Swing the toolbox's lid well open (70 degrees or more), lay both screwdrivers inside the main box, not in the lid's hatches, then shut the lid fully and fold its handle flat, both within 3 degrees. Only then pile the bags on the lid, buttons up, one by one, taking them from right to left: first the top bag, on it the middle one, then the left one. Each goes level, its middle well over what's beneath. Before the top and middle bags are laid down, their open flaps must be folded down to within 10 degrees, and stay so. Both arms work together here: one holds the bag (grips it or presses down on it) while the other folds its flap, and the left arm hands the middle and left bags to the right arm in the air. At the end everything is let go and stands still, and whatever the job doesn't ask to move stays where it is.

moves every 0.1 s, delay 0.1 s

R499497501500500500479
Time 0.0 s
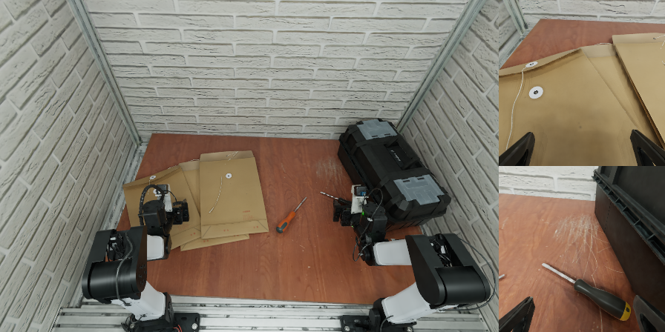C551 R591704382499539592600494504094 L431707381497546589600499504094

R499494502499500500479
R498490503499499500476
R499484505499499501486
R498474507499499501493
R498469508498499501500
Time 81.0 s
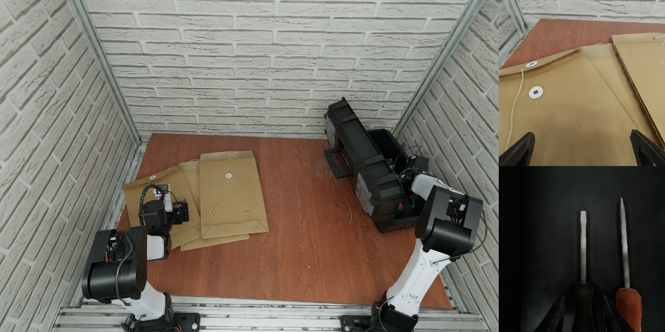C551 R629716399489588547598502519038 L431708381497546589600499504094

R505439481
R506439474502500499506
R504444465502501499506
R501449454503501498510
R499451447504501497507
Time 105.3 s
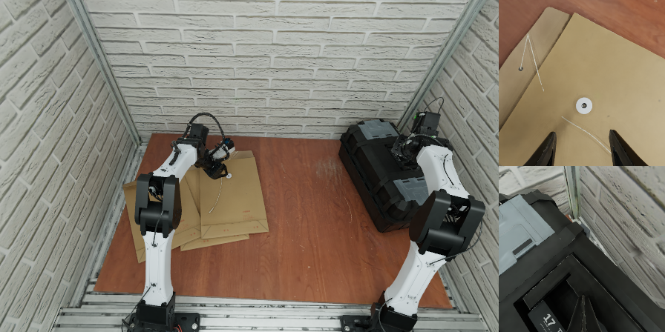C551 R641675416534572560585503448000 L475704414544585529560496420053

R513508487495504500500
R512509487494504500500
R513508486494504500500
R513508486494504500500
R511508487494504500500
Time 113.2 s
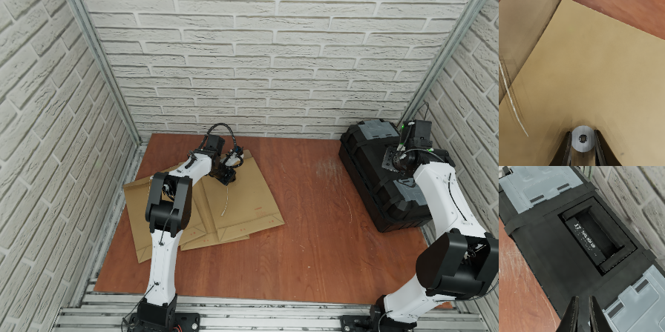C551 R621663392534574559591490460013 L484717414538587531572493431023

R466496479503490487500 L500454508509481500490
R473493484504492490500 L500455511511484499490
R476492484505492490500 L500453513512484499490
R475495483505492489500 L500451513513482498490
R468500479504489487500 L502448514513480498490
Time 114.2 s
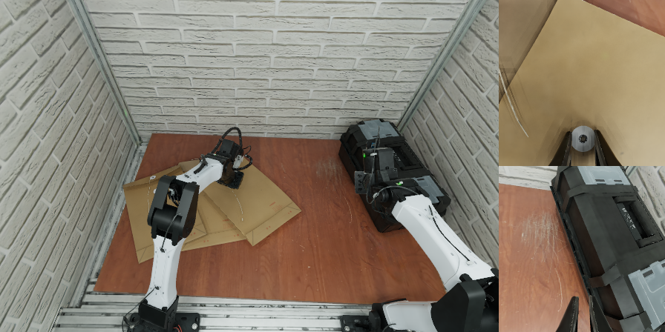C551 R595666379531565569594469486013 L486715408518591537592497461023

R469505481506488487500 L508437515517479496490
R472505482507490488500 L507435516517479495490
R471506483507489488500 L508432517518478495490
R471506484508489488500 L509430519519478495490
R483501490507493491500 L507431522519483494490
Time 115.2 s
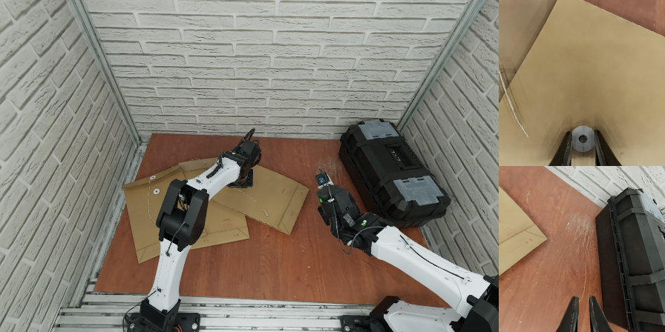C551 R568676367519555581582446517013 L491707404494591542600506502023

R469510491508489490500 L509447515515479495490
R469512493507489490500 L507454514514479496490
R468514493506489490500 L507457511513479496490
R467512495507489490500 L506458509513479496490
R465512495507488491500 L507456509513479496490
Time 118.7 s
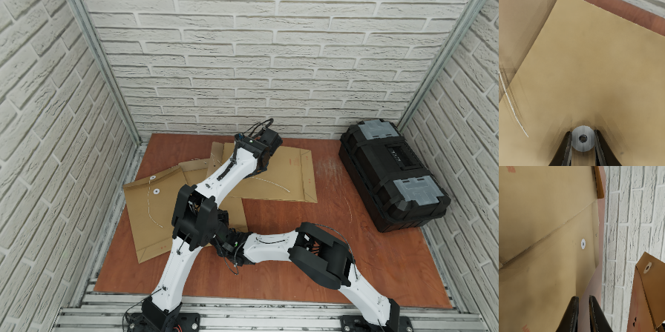C551 R467704375468537587498407538013 L496689405478584550592499540023

R479500512508501493500 L500503500
R484498514510503493500 L500503500
R486498514510504495500 L500503500
R496497514510507496500 L500502500
R503494514510509497500
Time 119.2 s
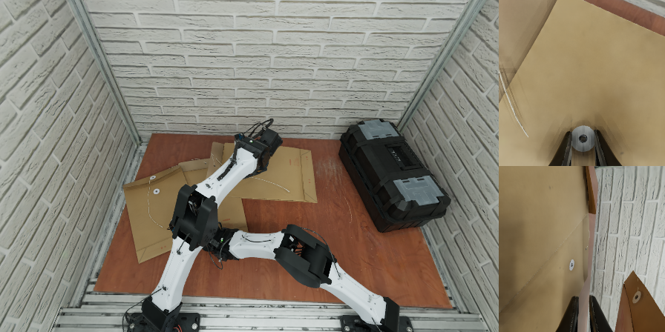C551 R457704381470530591492405529013 L496690405478584550592500540023

R505489515511510500500
R505487514510510501500
R507488512509509502500
R508490510508508502500
R509492509507508502500
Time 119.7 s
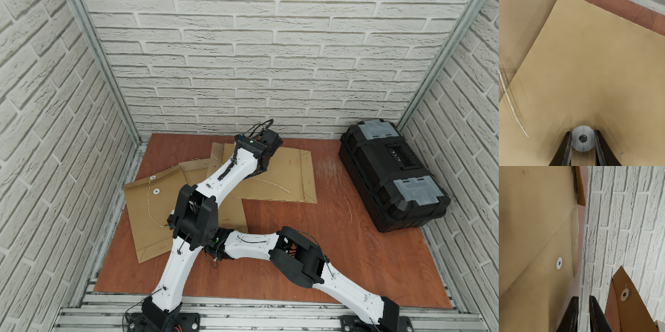C551 R457701384478521595492402519013 L496690405478584550592500540023

R509492510507508502500
R509492510507508503500
R509493510506507503500
R509495508505505502500
R507497506503504502500
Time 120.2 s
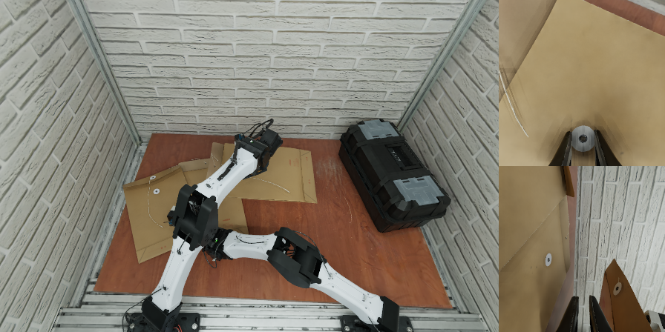C551 R458699386484514598494401514013 L496690405478584550592500540023

R506498505502503502500
R505500504502503502500
R505500504502502502500
R504501503
R503501502
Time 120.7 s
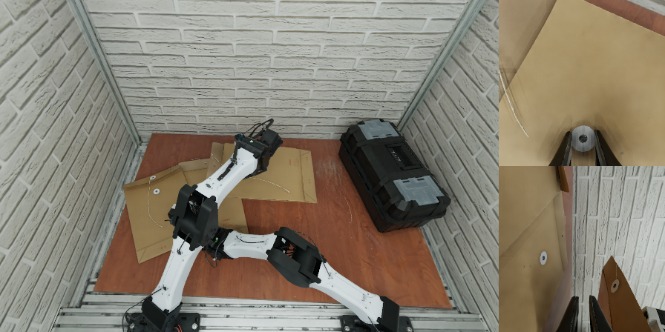C551 R459698387486512598496401511013 L496690405478584550592500540023

R502502501
R501504499
R500505499
R500505499
R500505499
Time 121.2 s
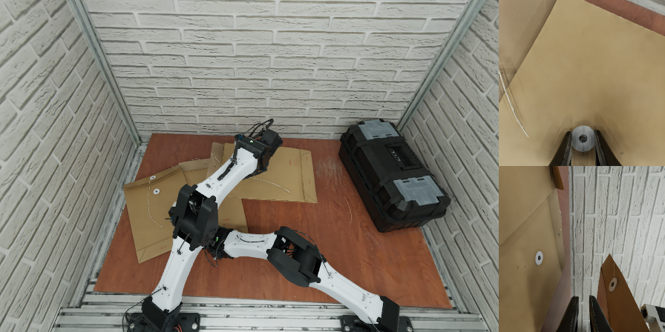C551 R459697388487510599498401510013 L496690405478584550592500540023

R500504499
R500503499
R500502499
hold
hold
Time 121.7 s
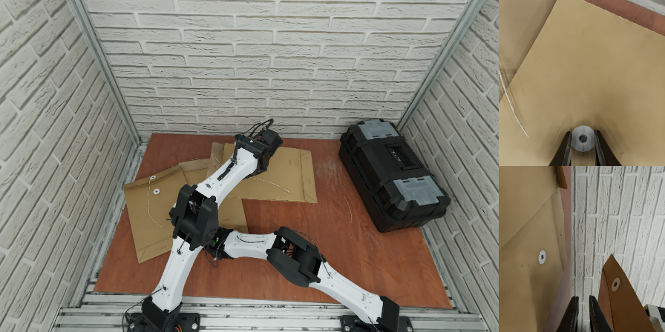C551 R460698388487511599497401511013 L496690405478584550592500540023

hold
hold
R500498498502499500522
R501496497505498500522
R502493496507497501527
R501487496508496503516
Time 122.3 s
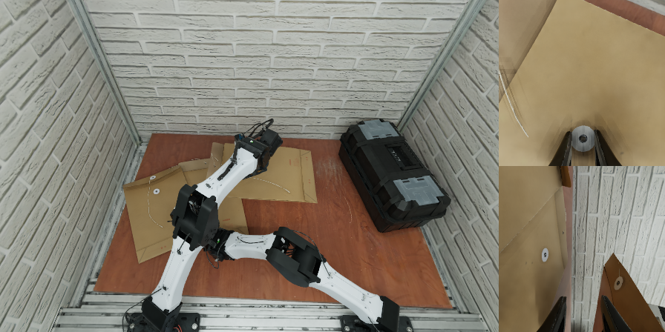C551 R461700387487510599494401509038 L496690405478584550592500540023

R499480497507496504510
R499474498506497505500
R499469499504498505500
R501466499503498505500
R502462500503499505500
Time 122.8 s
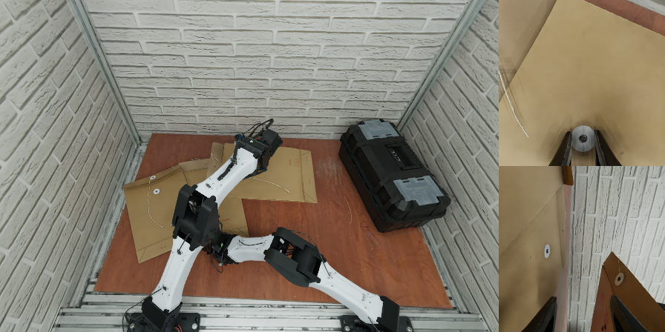C551 R462702386485507599492400505052 L496690405478584550592500540023

R504456500503499506500
R505451501504499508500
R506451501504499508500
R508453502504499508500
R510456502503499507500
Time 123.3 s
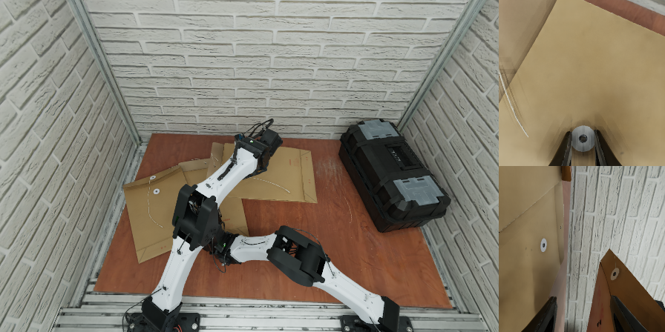C551 R464699385485507599491401506052 L496690405478584550592500540023

R512459502503499507500
R514458503504499508500
R516458504504500509500
R519458505504500509500
R520459506504501509500
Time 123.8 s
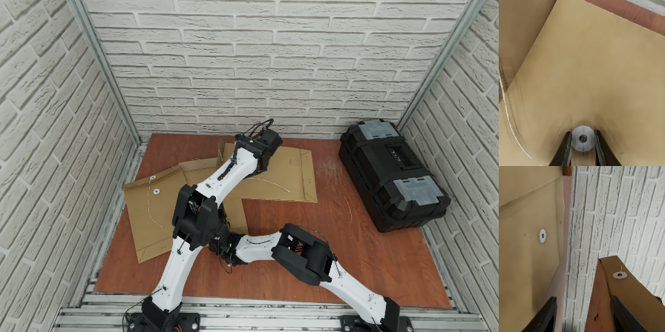C551 R468698384482509598489401507052 L497690405479584550592499540023

R520459508505502510500 L498501499
R520459510505504511500 L497501498
R519460511505505510500 L496502497498501503490
R520462513505506510500 L496502497498501503490
R521464514505506510500 L496502497498501503490
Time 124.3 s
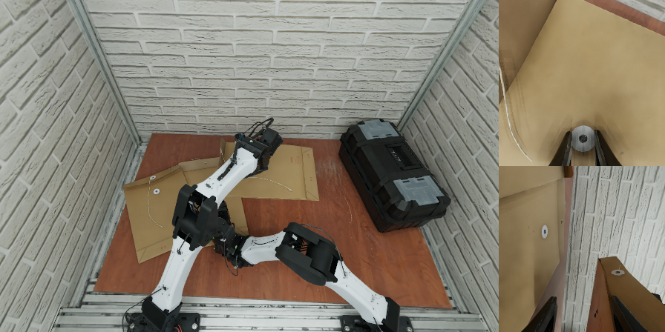C551 R471698382478509597488401506052 L498689406481584551591497540023

R523466515505507510500 L496502497498501503490
R524467516504507510500 L496501497499501503490
R523467516504508509500 L496501497499501503490
R523467517504509509500 L496502498499500503490
R523467518504509509500 L496502498499500503490
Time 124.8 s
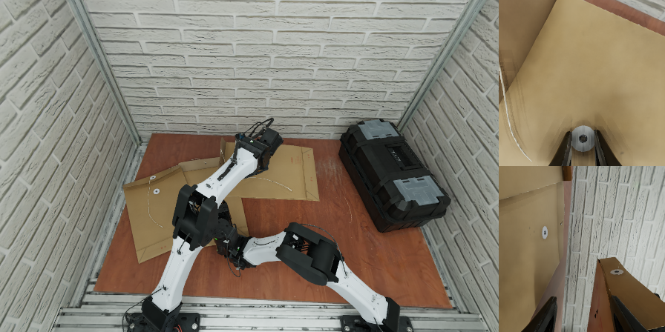C551 R471698381475508597489401505052 L498689406481584551592497540023

R522467518504509509500 L496501498
R522467518503509508500 L496501498
R523467518503510508500 L496502498
R522468517503509508500 L495501498
R522469517503509508500 L495502499
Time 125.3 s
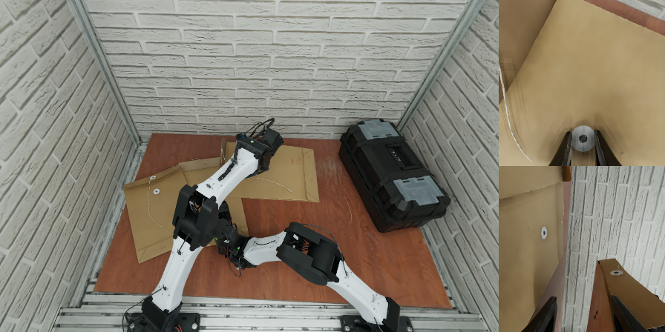C551 R471697381475508596490401505052 L498689406481584551592498539023

R522469517503509508500 L494502499
R522469517503510508500 L494502499
R521469518503510508500 L494502499
R521469518503510508500 L494502499
R517473517503510508500 L494502499
R512478516503510508500 L494502499
R507482515504510508500 L495502499
R504486514504510508500 L495502499
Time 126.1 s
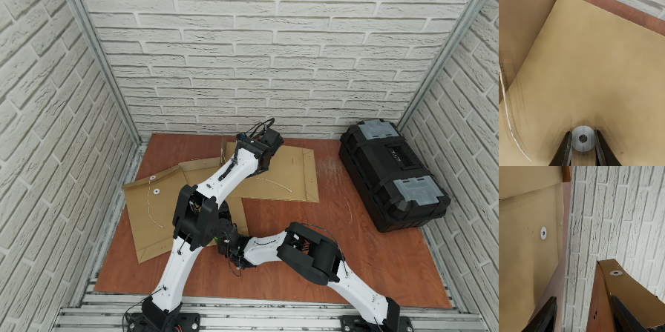C551 R471696381475508596490401505052 L498689406480583552592498538023

R501494512503510508500 L496502498
R498501509502509506500 L498504497498497498490
R494504507501507504500 L498504497498497498490
R490507505500505502500 L500503498499498497490
R486507504499504501500 L502502499499498497490
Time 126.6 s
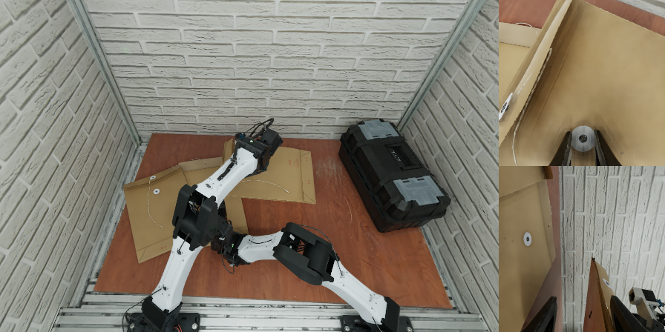C551 R468693384481502598497400502052 L495689406477583550592502539023

R482506503 L507501500501500497490
R484508500 L511497505503501495490
R487503498498498498500 L512496508505501495490
R490498497498497498500 L512496508505501495490
R491491498499497498500 L511496508504501495490
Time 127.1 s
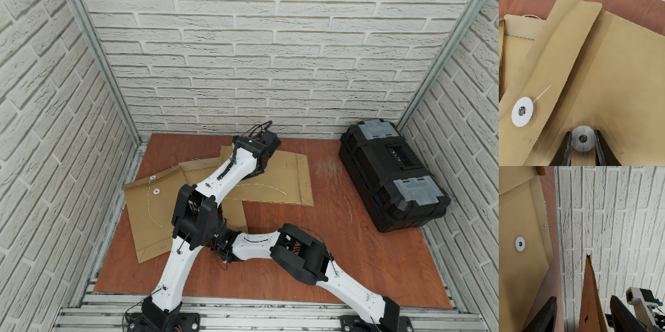C551 R466692386486502599498400502052 L494691404475585547591505541023

R492483498499497500500 L508497506503501496490
R492482498500497501500 L506497504502501498490
R491480497500497502500 L504498502
R490478496501497503500 L501498501
R490478496501497503500
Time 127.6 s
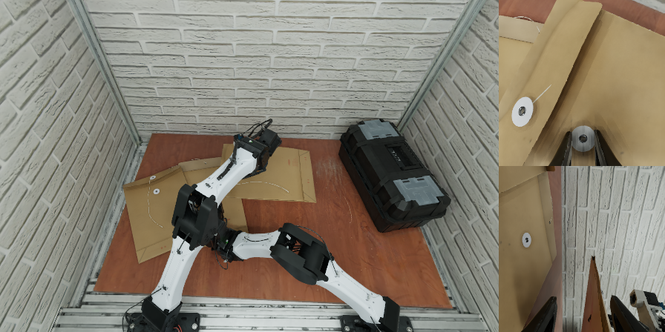C551 R467694387486504599494400504052 L495690405478584549591500541023

R490477496501496504500
R490477496501496504500
R490478496501497504500
R491481496501497504500
R494491497501498503500
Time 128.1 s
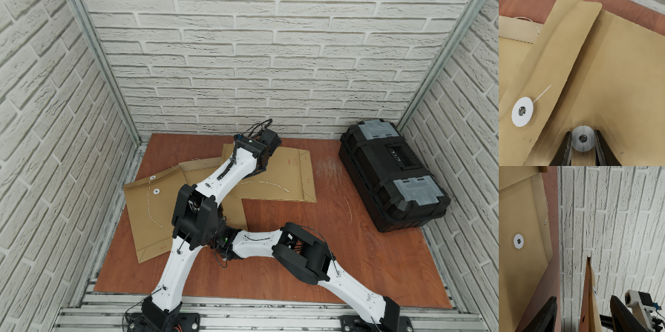C551 R466690387486504599496400503052 L496690405478584550591500541023

R496501497
R497507497
R498507497
R498507497
R499507498
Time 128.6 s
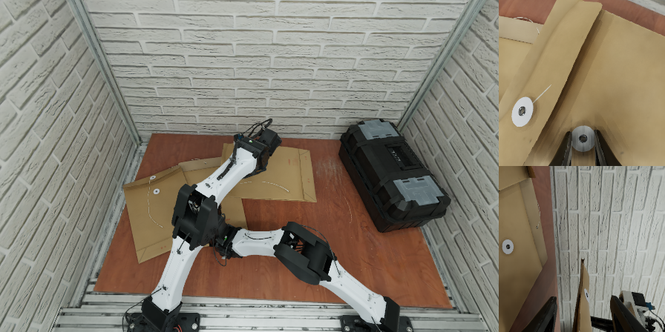C551 R465687387485502599498400502052 L496690406478584550591500541023

R499507499
R500506500
R501506500
R501506500
R501506500
R501506500
R501506500
R501506500
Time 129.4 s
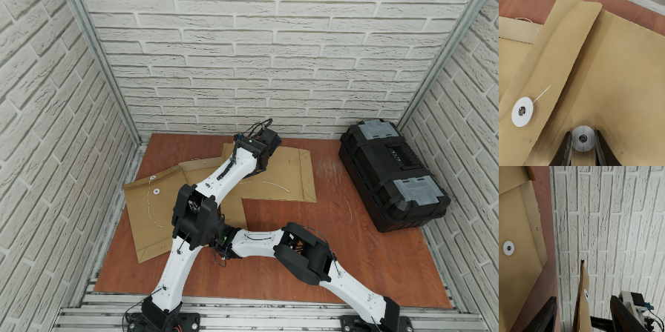C551 R465687387484502599499400502052 L496690406478584550592500540023

R501507500
R501507500
R500507500
R500505500
R500502500
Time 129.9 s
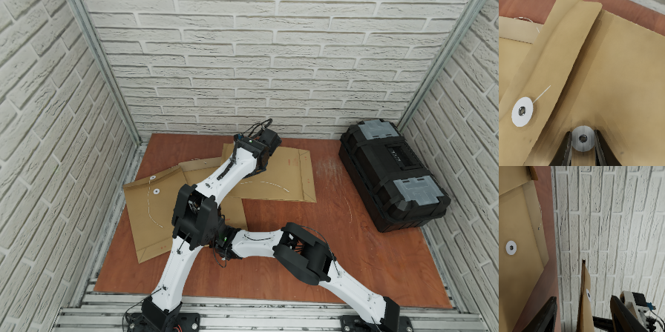C551 R465688387484502599498400502052 L496690405478584550592500540023

hold
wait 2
R509499500
R517500500
R516497500
R516481503502500503500
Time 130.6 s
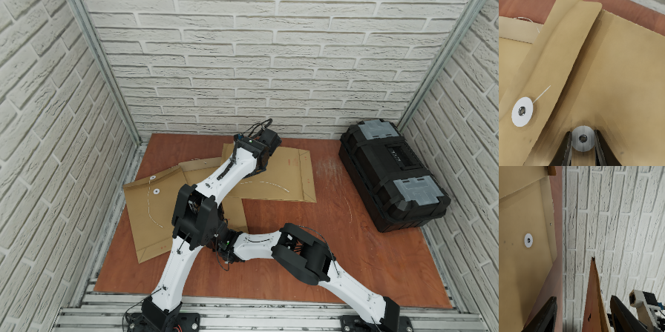C551 R467695385484506599493400505052 L496690405478584549591500540023

R516469504503500506500 L499499501
R518470505503501505500 L498499501
R516470507503502505500 L497499501
R516472508503502505500 L497499501
R515473508502502505500 L498500501
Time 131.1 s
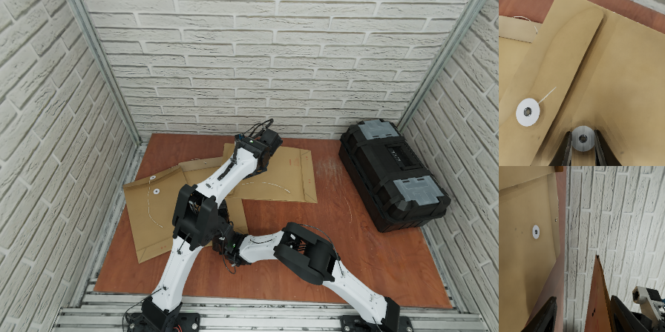C551 R471696384481506598493400505052 L496690405479584550592500540023

R517473508502502505500
R517474508502503504500
R518475508502503505500
R516476508502503505500
R514476508502503505500
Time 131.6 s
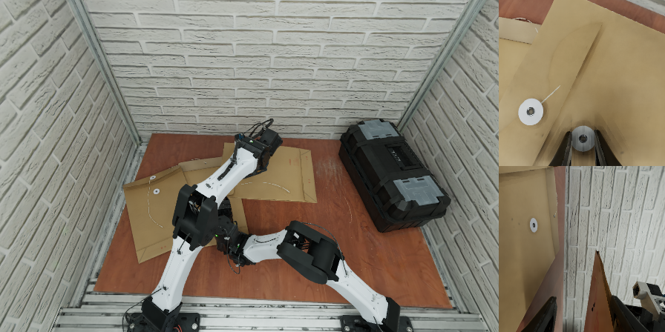C551 R474695384481506598493400505052 L496690405478584550592500540023

R511476508502503504500
R509477508502503504500
R509477508502503504500
R509477508502503504500
R508478507502502504500
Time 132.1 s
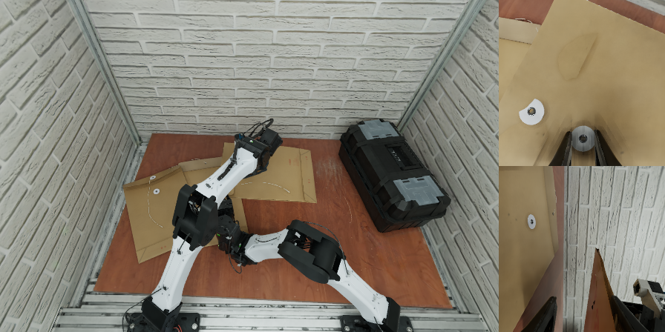C551 R476694385482505598494400504052 L496690405478584550592501540023

R504482503502502503500
R500491499
R498500498
R498503499
R498503499
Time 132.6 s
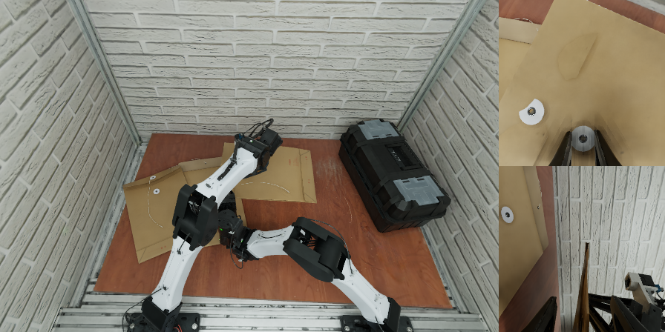C551 R478688386484503599498400503052 L496690405478584550592501540023

R498502499
R498502500
R498502500
R498502500
R498502500
R498502500
R498502500
R499503500
R499504499
R499505499
R499505499
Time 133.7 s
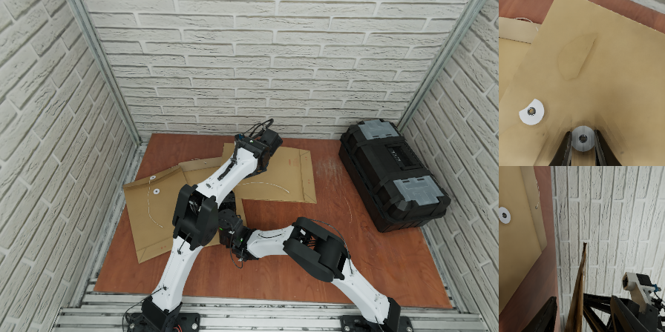C551 R478688387484502599498400502052 L496690405478584550592501540023

R499505499
R499504499
R499502499
hold
R500500499500499500460
R500500500500499500460
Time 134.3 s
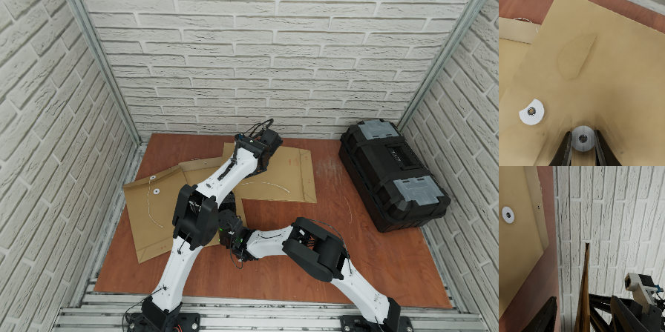C551 R478689387484503599497400502042 L496690405478584550592501540023

R500500500500499500468
R500499500500499500487
hold
hold
hold
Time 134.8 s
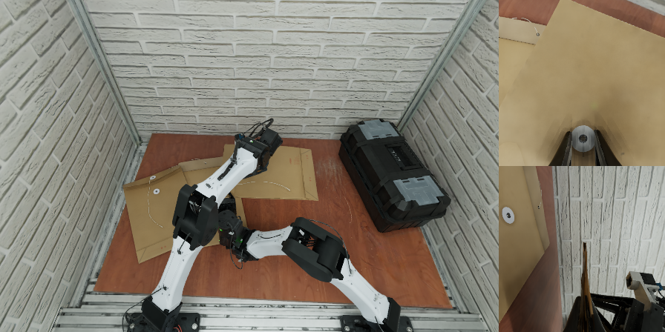C551 R478689387485503599499400503005 L496690405478584550592500540023

hold
hold
hold
hold
hold
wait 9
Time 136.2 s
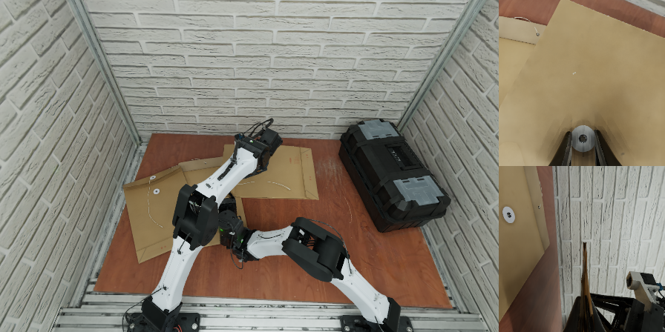C551 R478689387484503599499400502004 L496690406479584550591499540023

hold
hold
hold
hold
hold
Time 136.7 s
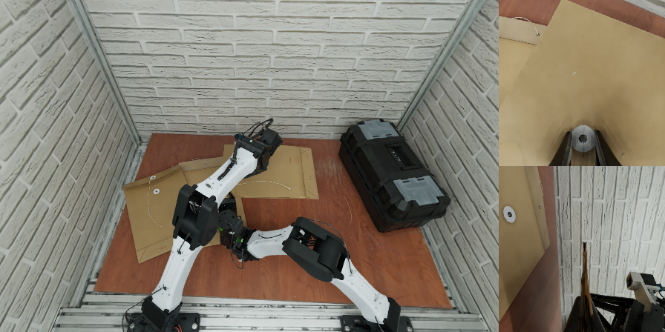C551 R478689387484503599498400503004 L496690406479584550591499540023

hold
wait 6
L499500499499500501509
hold
hold
R501498500500501504497
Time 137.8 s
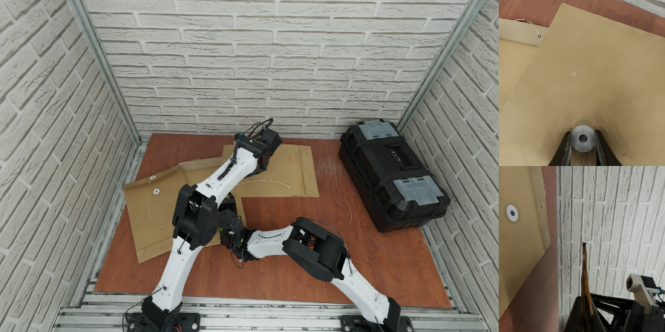C551 R478690387483504599494400503004 L496690406477583550592500540023

R501498500500501505497 L502501499
R501498500500502505497 L502502499
R502498500500502505497 L503498498500500498514
R502498501500502505497 L504495498500500498512
R502497501500502506497 L503482494500501497508
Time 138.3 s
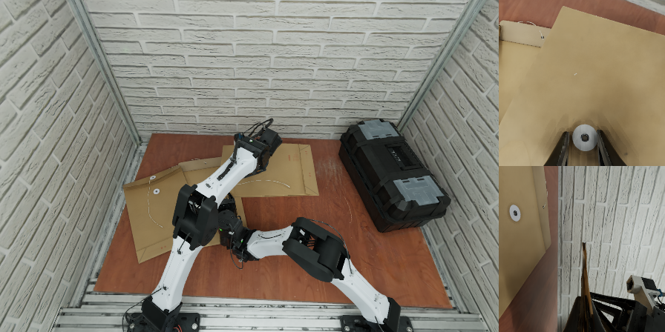C551 R477690386483504598492400503004 L495689405476583549592503540032

R502496501500502505497 L504468492501503496500
R515489504501502504497 L495466495502510495500
R527482507501501503497 L486467498503516495500
R539477509 L481468501504518494505
R546474512 L480463509507517492505
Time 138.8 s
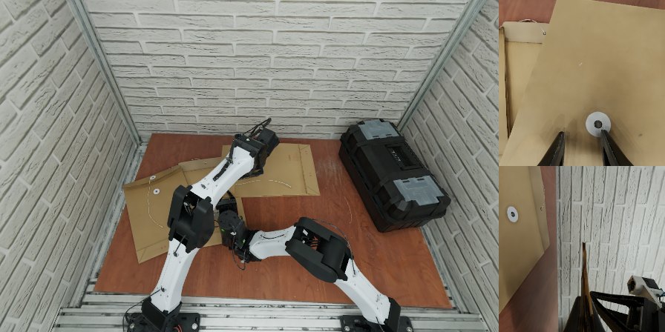C551 R479688385481504598495400503004 L492687400479587545596509528037

R549473516501503500497 L482466515509516491500
R535484512 L493474512508512492500
R541485513501506499497 L485479510506511496500
R550484517501508499497 L475482510505510498500
R560480518501509498497 L467482509504511498500
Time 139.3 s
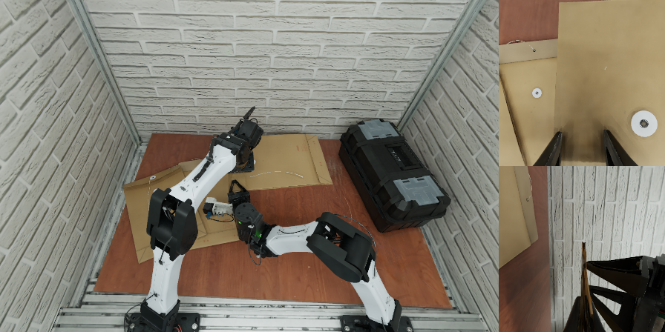C551 R488680385473504596495400503004 L490680401497587550600500506041

R555479520502512500497 L465480509505506500500
R564475524503516501497 L456479510505504502506
R574475528503519502497 L447482510505504504506
R572481527503520502497 L448488508503500505500
R566483528503523503497 L448490508504495507500
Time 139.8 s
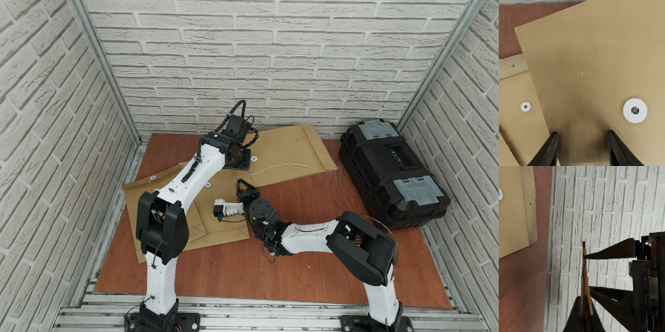C551 R494675384463507593492400504004 L491676402516585550598492483048

R567480528504521503497 L448491506503497507500
R544485514503513502497 L471489502503500504500
R539494507501506500497 L484480503506507499500
R539500508499503498497 L487475504507512496500
R547504511498502497497 L484473505508515495500
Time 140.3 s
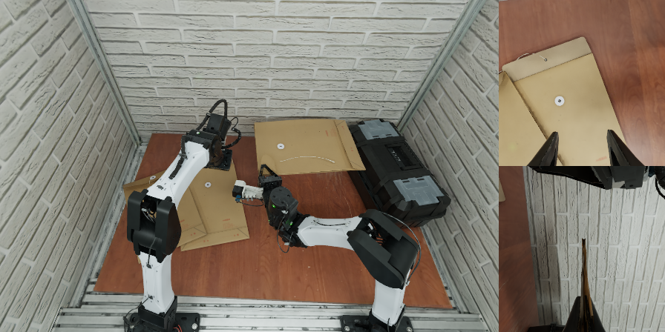C551 R513665392480500598498400500004 L474679403506589546599502483048

R537505511498502497497 L487472505508511494500
R534507509498500497497 L491477504508513494500
R533512508497498497497 L494483503508515493500
R540514509496498496497 L492488503508518493500
R533512509497499497497 L493484506510513493500
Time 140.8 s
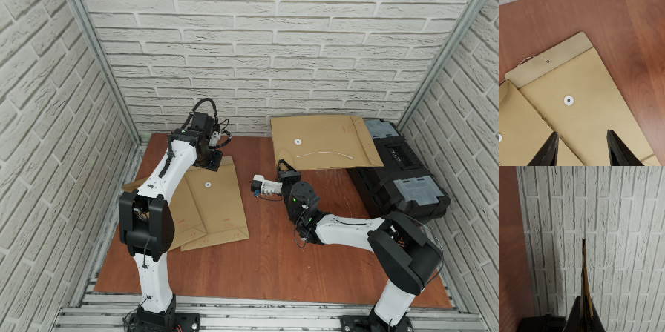C551 R528663395481500598498400499004 L467681403514590541595500468048

R533510508497499498497 L496485509511513493500
R533514506496498498497 L499488510512514493500
R540516506495498498497 L497494510512516493500
R533515507496499498497 L497490511512511493500
R533515506496499499497 L498491512512511493500
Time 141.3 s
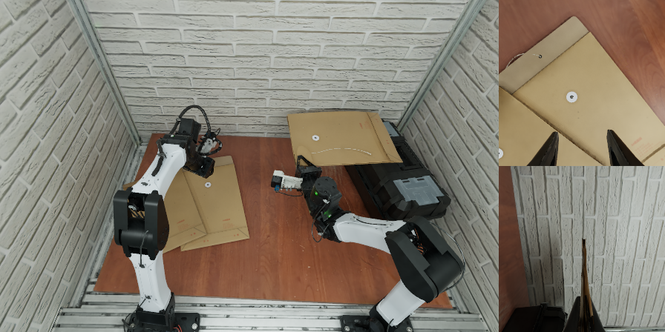C551 R543661398483499598498400498004 L461688401522591536588497453048

R533517504495498499497 L500495514513512493500
R540517504494498499497 L498503513511514493500
R533514504495500499497 L498499513510510494500
R531514503495499500497 L498501514510511494500
R532519501494498499497 L499509513509512494500
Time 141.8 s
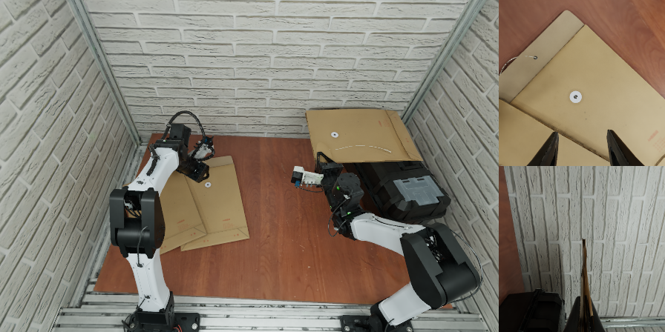C551 R558659400484498599499400498004 L458692401529589535581497441048

R540522501493499499497 L497518512507513494500
R534520502494500500497 L498512511507510495500
R531521501494500500497 L498511512508511494500
R529524500494498500497 L498509512508511494500
R532525500494499500497 L497511513508511494500
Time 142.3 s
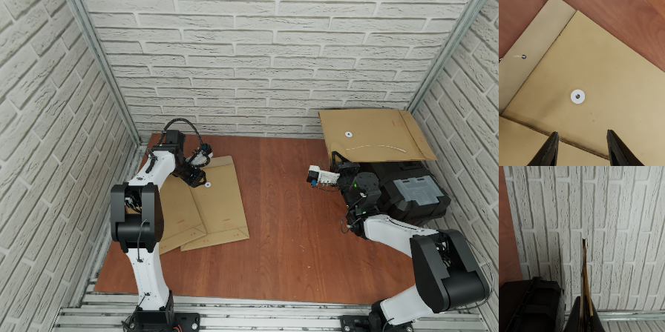C551 R570660401483499599498400499004 L455701402534589530572496430048

R529521500495500501497 L498510511507509494500
R520520499496499501497 L502501510507506494500
R515521499497499501497 L505493510507503494500
R515522499497499501497 L505490510507501494500
R515522500497500501497 L505490511507500495500
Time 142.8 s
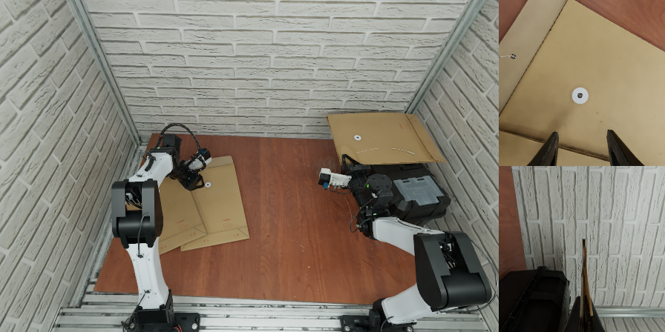C551 R579663401483501599498400501004 L453706402538588527565495424048

R511525501496501501497 L504490511507500495500
R508529501495501501497 L504491510507499495500
R508532501495501501497 L503492509506499495500
R509532501495501501497 L502492506504499496500
R510531502495501501497 L500491505503499498500
